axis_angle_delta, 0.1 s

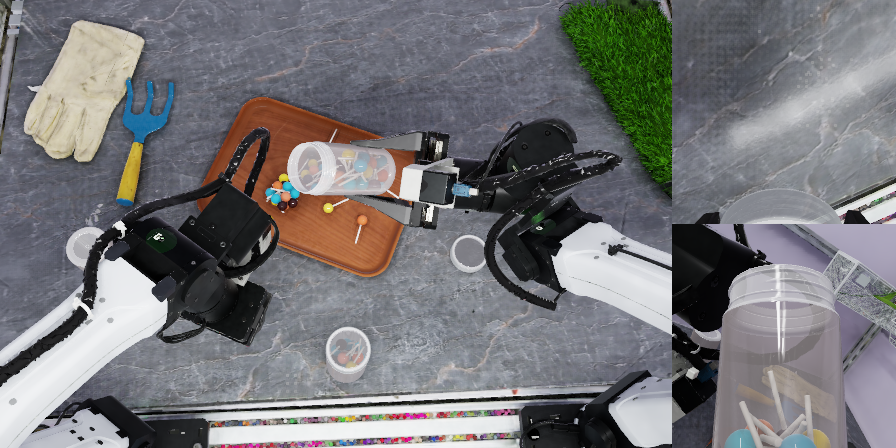R 273 8 254, 15 99 3, 86 -15 49, 54. L 156 160 94, 1 -13 -99, -43 -90 12, 55. Camera -17 46 864, 35 -2 -94, -4 -100 1

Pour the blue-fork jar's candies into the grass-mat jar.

right gripper: 1.3
left position: -0.7 1.3 -3.8; rotation: 0.92 0.08 -0.39 7.9; gripper: 1.4
